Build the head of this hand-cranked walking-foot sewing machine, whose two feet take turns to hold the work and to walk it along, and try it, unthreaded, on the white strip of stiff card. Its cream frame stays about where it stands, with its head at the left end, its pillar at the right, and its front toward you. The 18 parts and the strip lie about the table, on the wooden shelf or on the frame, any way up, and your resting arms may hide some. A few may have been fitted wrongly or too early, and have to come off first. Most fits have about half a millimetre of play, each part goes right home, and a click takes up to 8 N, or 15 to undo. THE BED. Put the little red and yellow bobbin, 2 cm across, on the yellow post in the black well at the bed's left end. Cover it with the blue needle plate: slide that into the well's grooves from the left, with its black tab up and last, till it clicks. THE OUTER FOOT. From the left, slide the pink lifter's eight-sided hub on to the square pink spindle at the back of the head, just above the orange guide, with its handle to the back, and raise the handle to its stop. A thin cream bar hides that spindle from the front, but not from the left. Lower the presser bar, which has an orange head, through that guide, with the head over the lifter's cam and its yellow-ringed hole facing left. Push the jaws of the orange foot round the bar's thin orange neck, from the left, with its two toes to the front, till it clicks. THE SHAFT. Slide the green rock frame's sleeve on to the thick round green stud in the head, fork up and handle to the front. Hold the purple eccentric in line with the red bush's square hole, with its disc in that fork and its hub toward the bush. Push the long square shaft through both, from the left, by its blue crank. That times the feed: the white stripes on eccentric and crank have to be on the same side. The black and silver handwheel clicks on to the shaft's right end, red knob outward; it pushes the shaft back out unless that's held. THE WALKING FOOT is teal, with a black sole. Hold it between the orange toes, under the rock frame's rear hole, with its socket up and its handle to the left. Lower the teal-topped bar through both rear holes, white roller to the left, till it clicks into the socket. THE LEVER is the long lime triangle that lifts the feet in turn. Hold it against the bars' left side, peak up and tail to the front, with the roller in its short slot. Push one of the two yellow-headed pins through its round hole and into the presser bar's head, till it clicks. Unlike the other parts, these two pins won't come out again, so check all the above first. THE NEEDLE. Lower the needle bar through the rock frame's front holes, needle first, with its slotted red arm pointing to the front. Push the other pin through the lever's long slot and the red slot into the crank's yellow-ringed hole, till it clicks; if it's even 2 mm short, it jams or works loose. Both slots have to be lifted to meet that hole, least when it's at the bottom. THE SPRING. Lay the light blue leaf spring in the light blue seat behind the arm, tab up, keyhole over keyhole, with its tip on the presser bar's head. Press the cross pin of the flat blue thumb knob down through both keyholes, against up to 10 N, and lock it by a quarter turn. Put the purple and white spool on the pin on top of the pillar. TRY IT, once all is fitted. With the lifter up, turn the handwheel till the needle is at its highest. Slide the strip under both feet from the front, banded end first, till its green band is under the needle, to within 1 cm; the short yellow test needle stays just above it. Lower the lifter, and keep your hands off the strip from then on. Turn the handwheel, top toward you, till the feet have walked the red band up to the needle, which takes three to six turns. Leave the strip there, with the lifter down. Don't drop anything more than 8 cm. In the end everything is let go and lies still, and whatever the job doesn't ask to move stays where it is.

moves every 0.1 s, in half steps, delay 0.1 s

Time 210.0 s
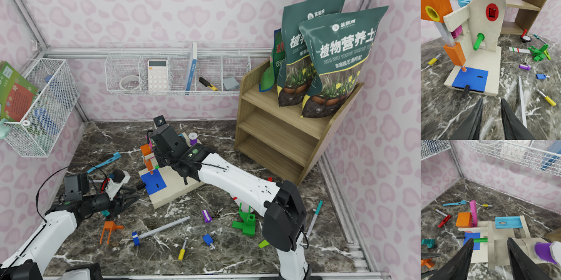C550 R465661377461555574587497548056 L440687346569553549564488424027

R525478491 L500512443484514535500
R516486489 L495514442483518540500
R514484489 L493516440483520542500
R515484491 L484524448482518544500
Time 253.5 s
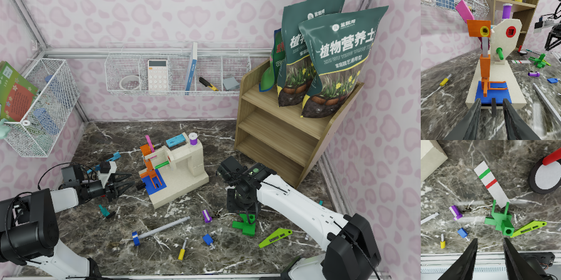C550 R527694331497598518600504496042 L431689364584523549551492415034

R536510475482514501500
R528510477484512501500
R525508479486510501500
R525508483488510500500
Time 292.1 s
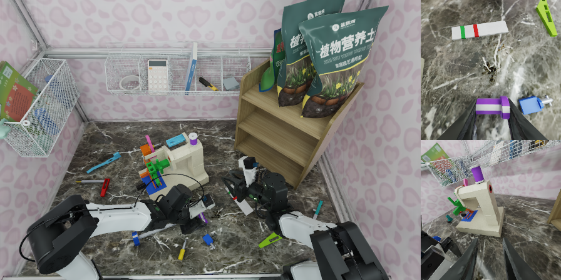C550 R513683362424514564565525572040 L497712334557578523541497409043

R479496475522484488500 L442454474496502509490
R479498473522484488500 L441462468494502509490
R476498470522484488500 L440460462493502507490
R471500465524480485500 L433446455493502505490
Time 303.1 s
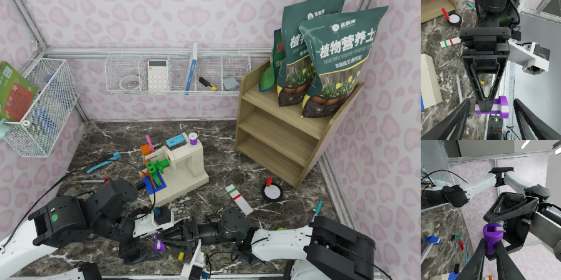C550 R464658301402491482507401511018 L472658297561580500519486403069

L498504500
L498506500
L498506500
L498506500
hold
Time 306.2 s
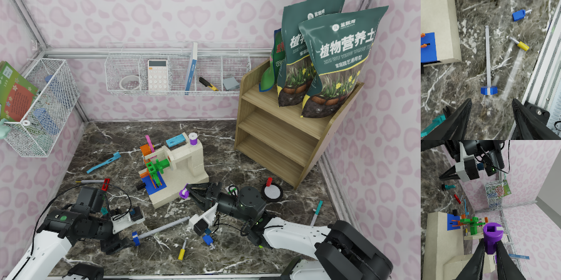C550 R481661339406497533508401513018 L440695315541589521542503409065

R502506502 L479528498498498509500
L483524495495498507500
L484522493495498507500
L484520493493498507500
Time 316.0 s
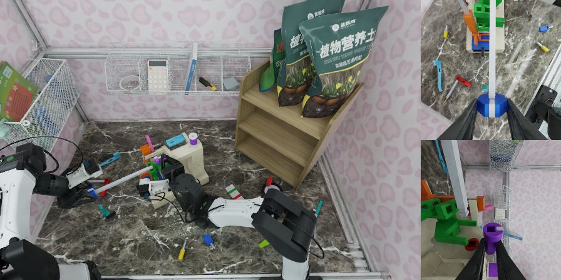C550 R462661370446504584496400502018 L411670339540587528554503416044

hold
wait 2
R501506504
R503510506502500498490
R503512508
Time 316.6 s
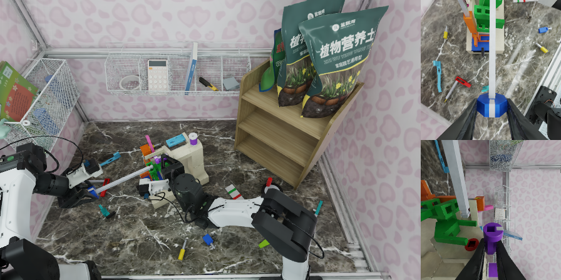C550 R462661370446504584496400502018 L412670339540587528554502416044

R505510507
R505508505
R507506505
R507508505
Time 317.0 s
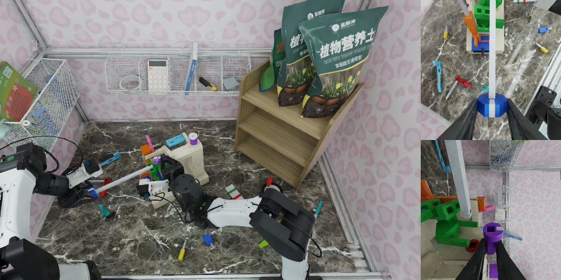C550 R462662370446503584496400501018 L412670339540587528554502416044

R507508505
R507510505
R505510503
R505510503
R504510501
R504510501
R502508500
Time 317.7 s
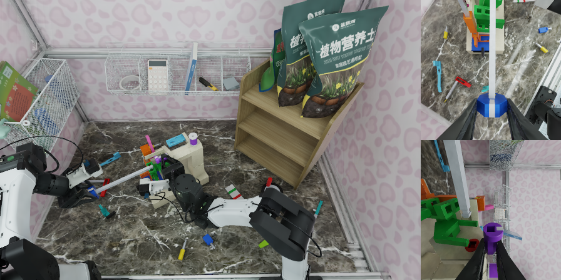C550 R463662371447503584496400501018 L412670339540587528554502416044

R500504500
hold
hold
R498504500
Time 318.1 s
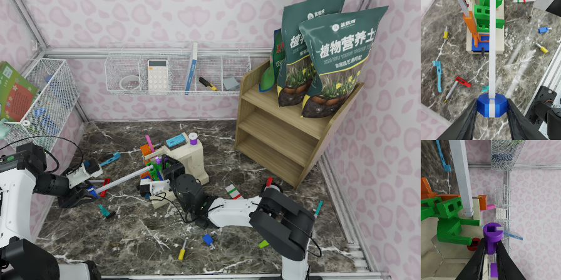C550 R463663371446504584495400502018 L412670339540587528554502416044

R498508500502498502490
R498514500
R498518502
R498516502
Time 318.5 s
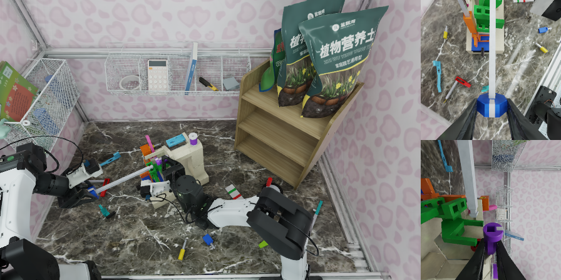C550 R462665371446504584495400501018 L412670339540587528554502416044

R498512502
R498510502
R498510502
R498510502
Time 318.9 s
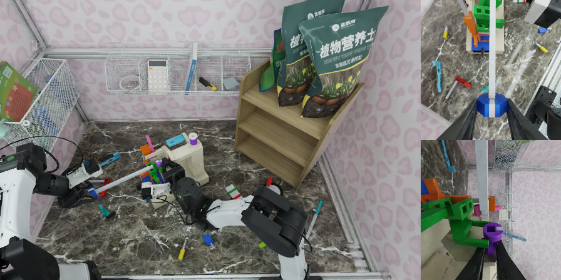C550 R462668371446504584495400501018 L412670339540587528554502416044

R497506507500500500490
R496504511
R496502511
R495498507
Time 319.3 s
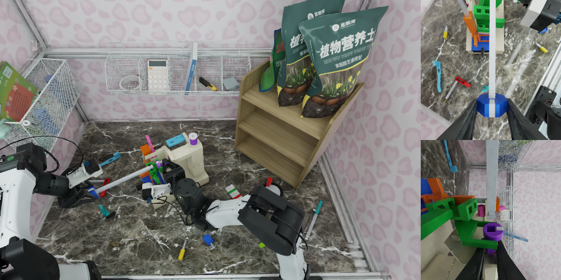C550 R462670372445504584495400502018 L412670339540587528554502416044

R495492505
R495486505
R495484505
R495484505
R495484505
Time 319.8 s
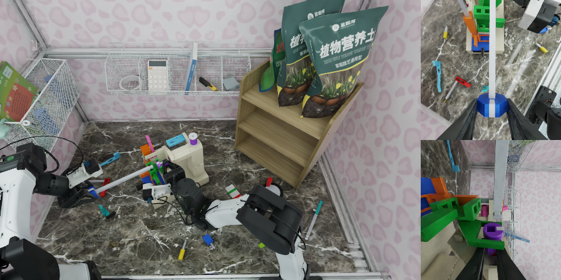C550 R462672372445505584494400502018 L412670339540587528554502416044

R496488503
R498494502
hold
hold
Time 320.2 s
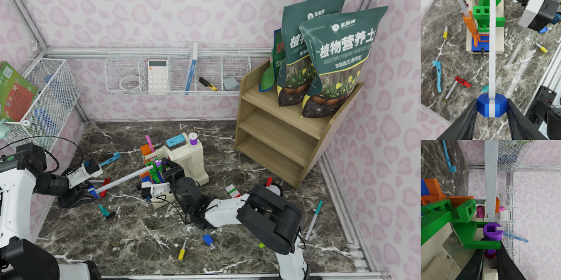C550 R461670373445504584495400501018 L412670339540587528554502416044

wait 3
L503500504
L505500507
L509500506
L510500508
L505500507
L501500506
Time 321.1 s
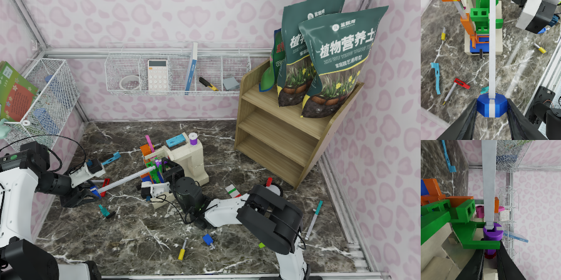C550 R461670373445503584495400501018 L414670339541587527553501415044

L497500507
L497500507
L497500507
L497500507
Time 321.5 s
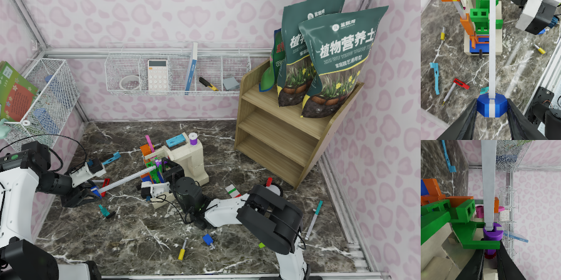C550 R461670373445503584495400501018 L414670339541587526553500415044

L499500504
hold
hold
hold
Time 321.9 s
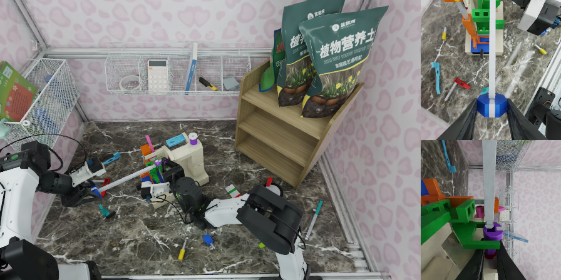C550 R461670373445503584495400501018 L414670340541587527554501416044

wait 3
L504500501
L509498506
L509498506
L510498508
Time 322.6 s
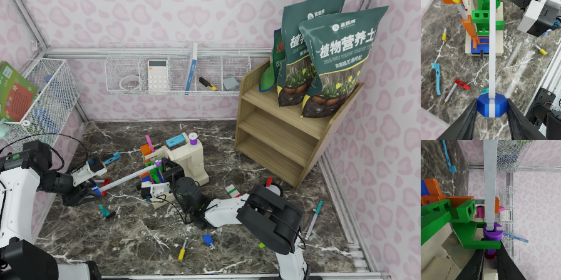C550 R461670373445504584495400501018 L415670340541587527554501416044

L510498510
L510498508
L510498510
L512498510
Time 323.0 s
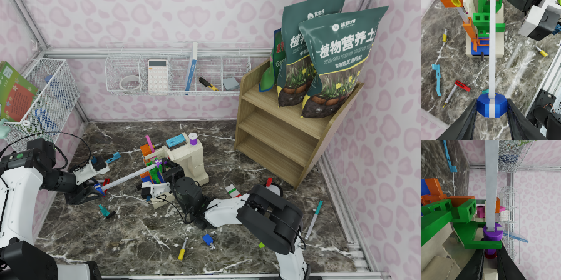C550 R461670373445504584495400501018 L416670342540587527554501416044

L510498508
L512498508
L512498510
L510498510
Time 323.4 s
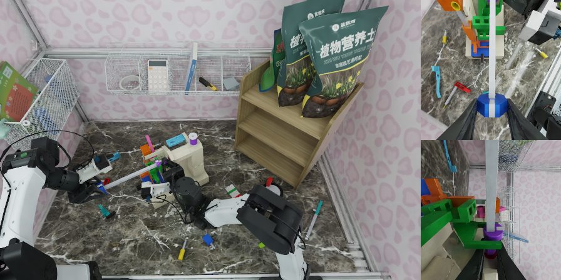C550 R461670373445504584495400501018 L418670343540587527554501416044

L510498510
L512498510502498500490
L510500510
L510500510
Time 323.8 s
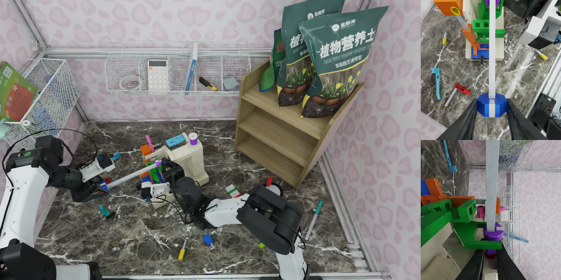C550 R461670373445504584495400501018 L420669344540587527554502416044

L512500510
L510500510
L510500510
L512500510
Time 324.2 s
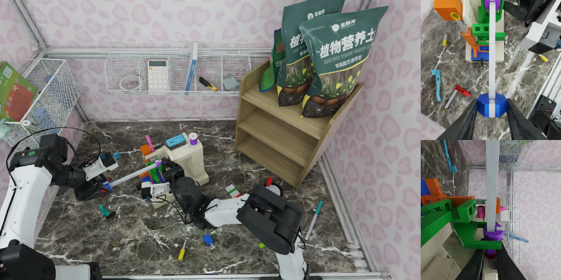C550 R461670373445504584495400501018 L422669345540587528554502416044

L510500510
L510500512
L510500512
L510500512
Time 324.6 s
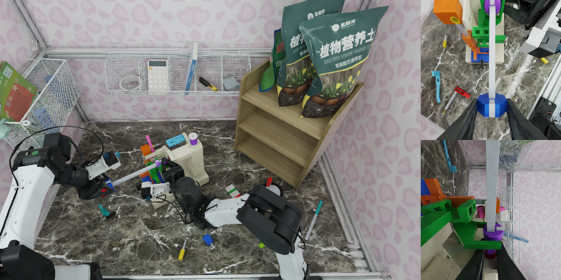C550 R461670373445504584495400501018 L423669345540587528555502416044

L510500512
L513500514
L510500512
L511500514
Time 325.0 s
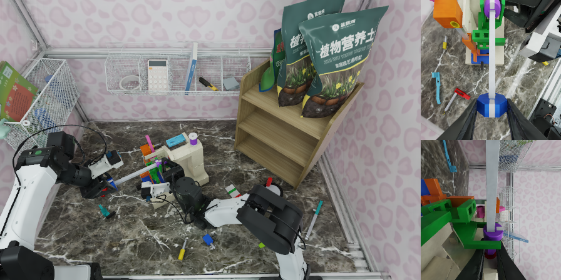C550 R461670373445504584495400501018 L425669346539587528555502417044

L513502516
L511502514
L513502514500502498490
L517502515
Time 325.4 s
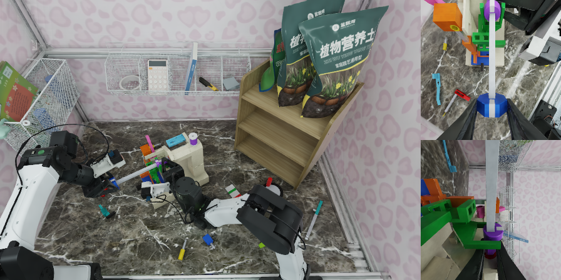C550 R461670373445504584495400501018 L426669347539587528555502417044

L500500500500500500490
L500500500
hold
hold
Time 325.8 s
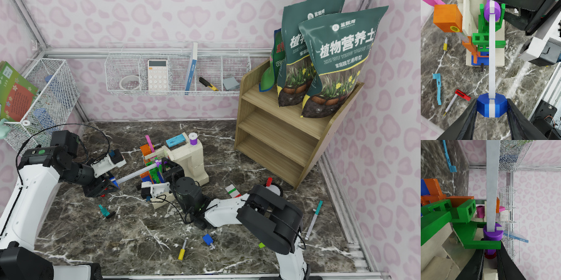C550 R461670373445504584495400501018 L427669347539588529555503417044

hold
hold
R500500500500500500527
R500500500500500500527
R500500500500500500522
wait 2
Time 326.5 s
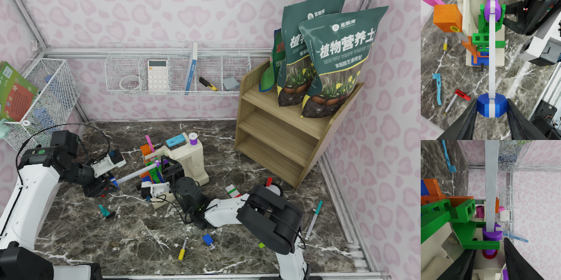C550 R461670373445503584495400501044 L427669347539588528555503417044

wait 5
R506500491
R511498480500502502500 L500502502499502496490
R520498466 L500504502
R530496454 L498504502497502494490
R533488447
R530472452503500506500
